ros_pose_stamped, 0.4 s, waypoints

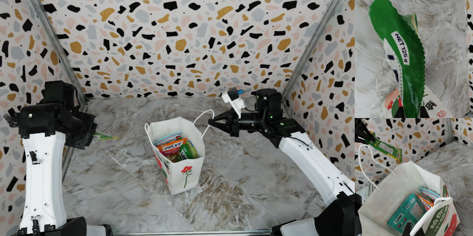R 325 -69 324, 21 94 -26, 87 -30 -40, 5. L 277 325 328, 46 -4 -89, 85 -26 45, 15. Camera -115 58 883, 63 -1 -77, -2 -100 0
right_pose: {position: {x: 0.3250, y: -0.0685, z: 0.3235}, orientation: {x: -0.710, y: -0.356, z: -0.383, w: 0.472}}
right_gripper: {position: 0.0048}
left_pose: {position: {x: 0.2770, y: 0.3252, z: 0.3284}, orientation: {x: 0.774, y: 0.588, z: 0.175, w: 0.159}}
left_gripper: {position: 0.0151}

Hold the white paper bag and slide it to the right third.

right_pose: {position: {x: 0.3250, y: -0.0685, z: 0.3236}, orientation: {x: -0.710, y: -0.355, z: -0.384, w: 0.472}}
right_gripper: {position: 0.0015}
left_pose: {position: {x: 0.1966, y: 0.3840, z: 0.2088}, orientation: {x: 0.729, y: 0.684, z: 0.016, w: -0.017}}
left_gripper: {position: 0.0127}
